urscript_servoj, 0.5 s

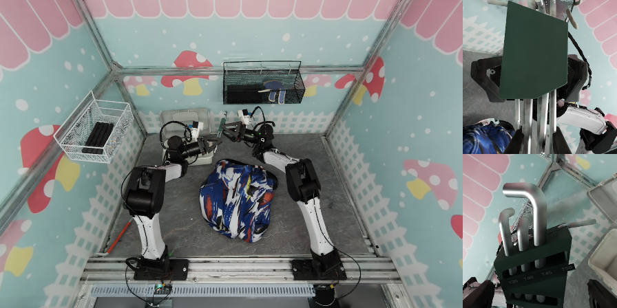R joints 23 141 110 55 -57 79, 514 69 272, 14 97 21, 51 11 -85, 84. L joints -8 114 66 61 63 -70, 460 93 250, 33 -94 8, -52 -11 85, 25. Camera -111 43 881, 62 -1 -78, 0 -100 1
servoj([0.3978, 2.4658, 1.9114, 0.9591, -0.9908, 1.3836]) # right
rq_move(28) # right
servoj([-0.1358, 1.9942, 1.1526, 1.0668, 1.1006, -1.2201]) # left
rq_move(188) # left

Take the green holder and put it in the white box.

servoj([0.2762, 2.3122, 1.5925, 1.1610, -1.0107, 1.4090]) # right
rq_move(27) # right
servoj([-0.0464, 1.9696, 1.1655, 0.8353, 1.1148, -0.9068]) # left
rq_move(255) # left
